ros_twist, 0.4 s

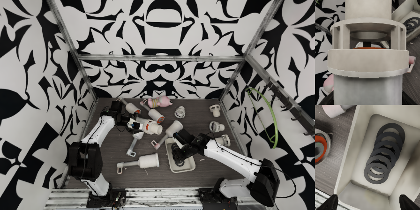R 192 -107 115, 14 17 -97, 44 -89 -10, 79. L 349 115 205, 9 -89 -45, -76 24 -61, 71. Camera -91 66 900, 65 -5 -76, -3 -100 4

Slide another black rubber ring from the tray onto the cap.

right_twist: {linear: {x: -0.004, y: -0.007, z: -0.051}, angular: {x: -0.11, y: 0.05, z: -0.17}}
right_gripper: {position: 0.080}
left_twist: {linear: {x: -0.001, y: 0.000, z: 0.001}, angular: {x: 0.00, y: 0.00, z: 0.00}}
left_gripper: {position: 0.057}
